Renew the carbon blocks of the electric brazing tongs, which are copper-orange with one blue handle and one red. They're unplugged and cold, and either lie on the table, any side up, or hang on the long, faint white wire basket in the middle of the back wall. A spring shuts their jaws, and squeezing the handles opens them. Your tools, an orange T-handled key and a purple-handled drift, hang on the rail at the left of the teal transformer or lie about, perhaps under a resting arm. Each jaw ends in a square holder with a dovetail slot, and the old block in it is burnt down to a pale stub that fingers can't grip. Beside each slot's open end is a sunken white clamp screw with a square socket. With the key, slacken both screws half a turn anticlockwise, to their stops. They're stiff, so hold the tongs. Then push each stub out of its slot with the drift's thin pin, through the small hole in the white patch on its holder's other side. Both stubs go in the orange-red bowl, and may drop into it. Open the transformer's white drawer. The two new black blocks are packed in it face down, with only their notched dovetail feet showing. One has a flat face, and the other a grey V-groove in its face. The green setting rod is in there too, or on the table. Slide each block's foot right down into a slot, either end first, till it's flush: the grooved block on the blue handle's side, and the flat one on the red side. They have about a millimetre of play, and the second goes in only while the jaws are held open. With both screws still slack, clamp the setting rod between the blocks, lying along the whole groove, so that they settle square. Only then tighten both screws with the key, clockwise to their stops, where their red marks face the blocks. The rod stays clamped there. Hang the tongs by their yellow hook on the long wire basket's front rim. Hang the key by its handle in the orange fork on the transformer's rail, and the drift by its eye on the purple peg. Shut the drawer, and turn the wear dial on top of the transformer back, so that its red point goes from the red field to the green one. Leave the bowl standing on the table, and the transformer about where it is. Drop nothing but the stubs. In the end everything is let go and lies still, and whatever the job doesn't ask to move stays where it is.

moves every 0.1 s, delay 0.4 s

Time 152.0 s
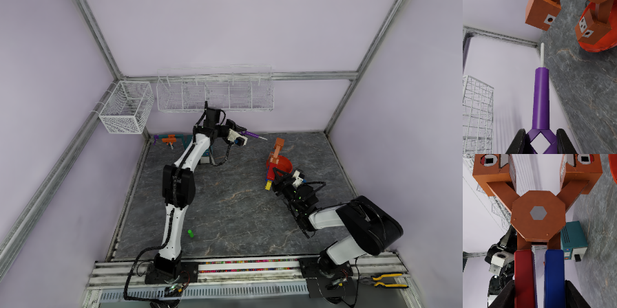C551 R546675367451500587486599492040 L516660412586539534475589461028

L508508495495501498490
L505508496495500498490
L503508497495500498490
L502506497495500499490
L502503497496501499490
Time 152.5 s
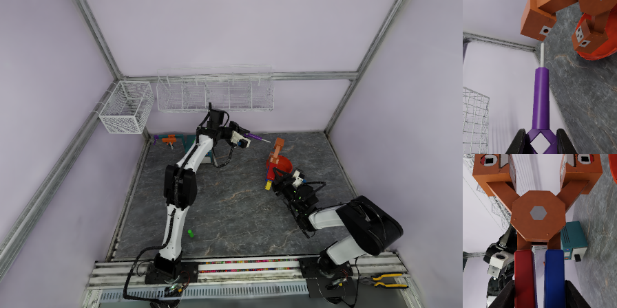C551 R546675367451500587486599492040 L520661410586540532474588461028

L502502497496501499490
L502502497497501499490
L502502497497501499490
L502502497
L502502497
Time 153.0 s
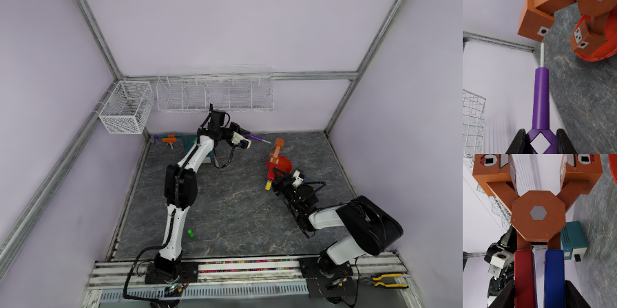C551 R546675367451500587486599492040 L520663410586540532474588460028

L502502497
L501502498
L501502499
hold
hold
